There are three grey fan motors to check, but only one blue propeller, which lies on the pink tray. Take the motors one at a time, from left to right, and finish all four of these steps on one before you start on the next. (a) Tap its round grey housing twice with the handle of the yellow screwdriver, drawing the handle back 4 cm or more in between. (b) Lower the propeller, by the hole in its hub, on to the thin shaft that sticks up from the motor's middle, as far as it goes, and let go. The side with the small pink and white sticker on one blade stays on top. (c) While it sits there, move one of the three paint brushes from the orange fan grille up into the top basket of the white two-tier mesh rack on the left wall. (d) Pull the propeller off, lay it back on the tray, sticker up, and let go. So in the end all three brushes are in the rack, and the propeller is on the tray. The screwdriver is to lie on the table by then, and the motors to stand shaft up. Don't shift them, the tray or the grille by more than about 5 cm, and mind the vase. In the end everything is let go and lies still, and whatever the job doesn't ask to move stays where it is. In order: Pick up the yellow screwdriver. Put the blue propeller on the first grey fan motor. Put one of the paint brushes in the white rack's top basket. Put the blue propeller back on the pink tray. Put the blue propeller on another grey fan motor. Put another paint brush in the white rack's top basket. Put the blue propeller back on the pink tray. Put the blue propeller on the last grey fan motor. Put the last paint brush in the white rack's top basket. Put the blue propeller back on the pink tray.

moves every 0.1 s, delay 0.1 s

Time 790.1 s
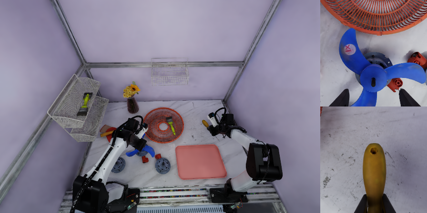C548 R588709380473578557591501542020 L467695343521593529583498444064

L497504497498500503500
L497504497498500503500
L497504497498500503500
L497504497498500503500
L497504497498500503500
L497504497498500503500
L498503497
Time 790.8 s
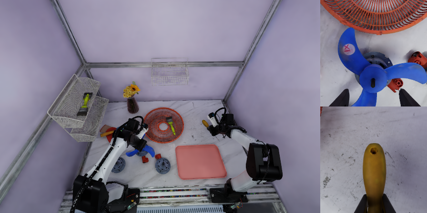C548 R588709380473578557591501542020 L467696343521594528583499444064

L498502498
L499501498
hold
hold
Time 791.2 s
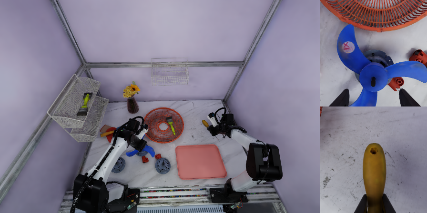C548 R588709380473578557591501542020 L467696343519594527583499444064

hold
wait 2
L500508501501500497500
L500516501502500495500
L499516501502500495500
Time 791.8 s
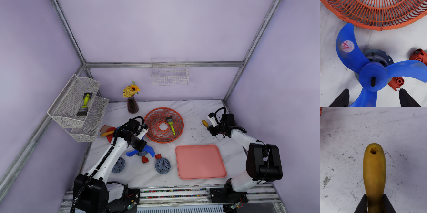C548 R588709380473578557591501542020 L466699342519595525582499443064

L501512504504500494500
L503505509506500494500
L504505508506500494500
L503504507505500494500
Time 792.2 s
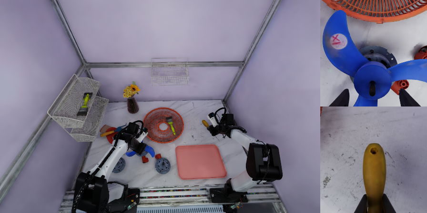C548 R588709380473578557591501542020 L466705341520595525582497443064

L503501507505500495500
L503500507504500495500
L503501506504500496500
L503503505503500496500
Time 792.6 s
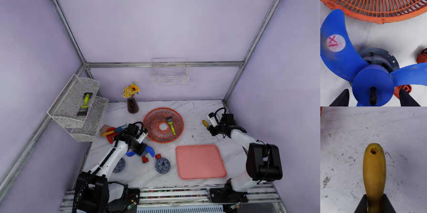C548 R588709380473578557591501542020 L466707342522594526582497443064

L502504504503500497500
L502501505503500497500
L502499505503500497500
L502498505503500497500
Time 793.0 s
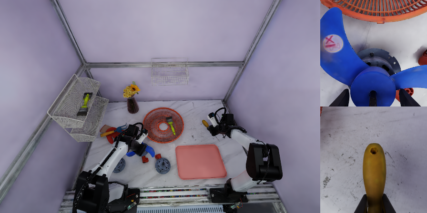C548 R588709380473578557591501542020 L466708342522594527582497443064

L502498504502500497500
L502498503502500497500
L501498503502500497500
L501498502501500497500
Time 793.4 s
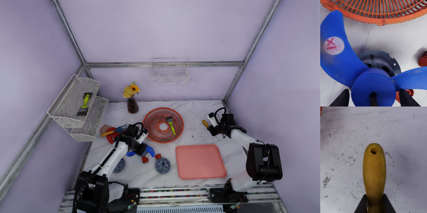C548 R588709380473578557591501542020 L466708342523593527582496443064

L501498502
L502498501
L501498501
hold
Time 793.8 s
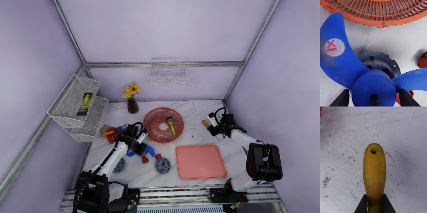C548 R588709380473578557591501542020 L466708342525593528582495443064

hold
hold
L500499500501500500460
L500499500501500500460
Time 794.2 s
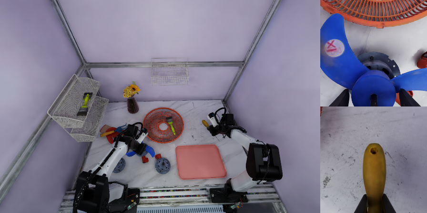C548 R588709380473578557591501542020 L466708343525593528582495443057

L500500499500500500460
L500501499499500500460
L500501499499500500460
L500494499
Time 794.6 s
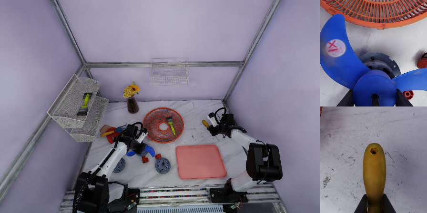C548 R588709380473578557591501542020 L466708343525592529582496443051

L500487499
L500476499
L500466499
L500461499
L500461498
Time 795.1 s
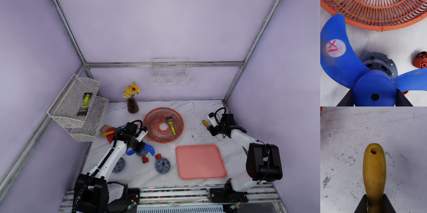C548 R588709380473578557591501542020 L467700343525592529582496443051

L509467494
L519473490
L531483486498499502490
L537491486499497502490
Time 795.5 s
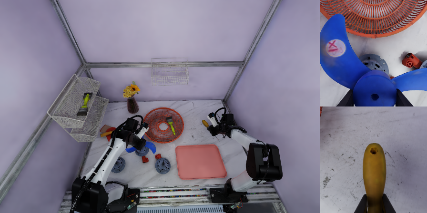C548 R588709380473578557591501542020 L471692342527592528581495441051

L537496488499495503490
L536498492500492503490
L537498496501491503490
L538499498501491503490
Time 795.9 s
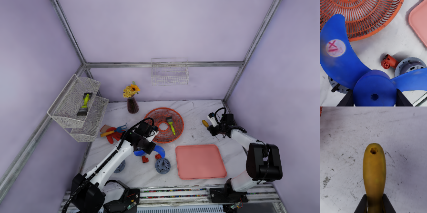C548 R588709380473578557591501542020 L486692335526593524578494438051

L539498500503491502490
L541497501504491501490
L542497501504492501490
L543497501504492501490
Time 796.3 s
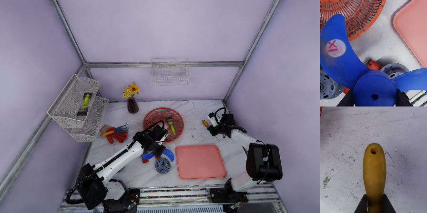C548 R588709380473578557591501542020 L498693331524594523579495439051

L544497501504492501490
L544497500504492501490
L544498500504492501490
L543498499504493501490
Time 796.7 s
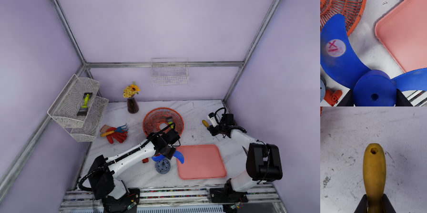C548 R588709380473578557591501542020 L514693328523594523580495440051

L543500498504493501490
L542502497504493502490
L541507496504494502490
L539512496503494503490
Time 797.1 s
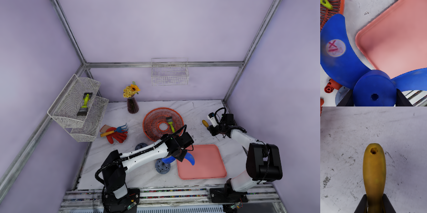C548 R588709380473578557591501542020 L529694326523594524581495441051

L536519496503494503490
L535522497504494503490
L535525497504494502490
L538524498505495501490
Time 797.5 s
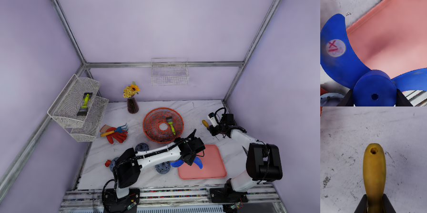C548 R588709380473578557591501542020 L538700323520595523582497442051

L540524499505495500490
L540524499505495500490
L537524499505496500490
L531523499505496501490
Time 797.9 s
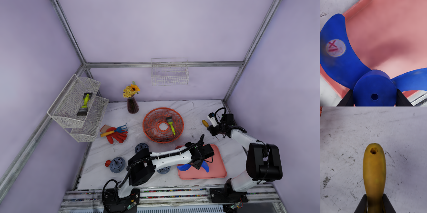C548 R588709380473578557591501542020 L549708320519595523582497443051

L525520500505496501490
L517513502505496501490
L511513504505496500490
L508513505505497500490
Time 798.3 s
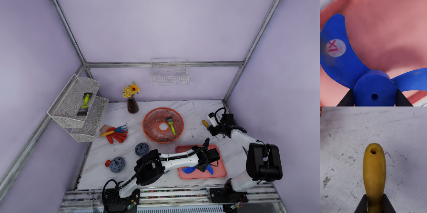C548 R588709380473578557591501542020 L556714319519595523583498444051

L507516505505497501490
L505519504505497502490
L502521503504497503490
L501520503504498503490
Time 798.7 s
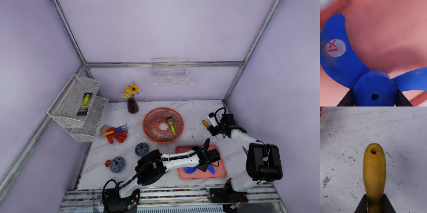C548 R588709380473578557591501542020 L558715319521595524583496445051

L500520503504498503490
L499521503504498504490
L498521503504498504490
L498518503504498504490
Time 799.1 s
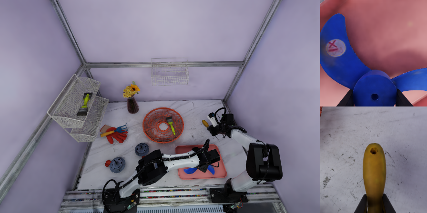C548 R588709380473578557591501542020 L559718319521595524583496445051

L497515503504498504490
L498513503504498503490
L498512503504498503490
L497512502504498504490
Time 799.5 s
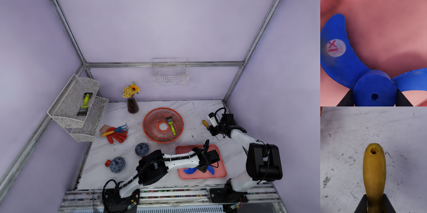C548 R588709380473578557591501542020 L559719320521595525583496445051

L498510502503498504490
L498507501502499503490
L499502501
hold
